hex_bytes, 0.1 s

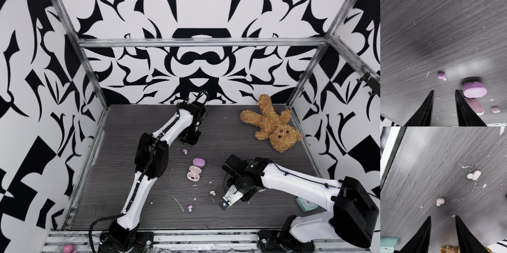R 202 804 290, -2 99 10, -67 -9 74, 43. L -5 805 528, -5 100 2, 92 6 -39, 40. Camera 879, 1 78 62, 100 -1 0

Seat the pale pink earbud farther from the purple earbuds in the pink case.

8057FE80E7FF7F97E28D181980481680680680593C
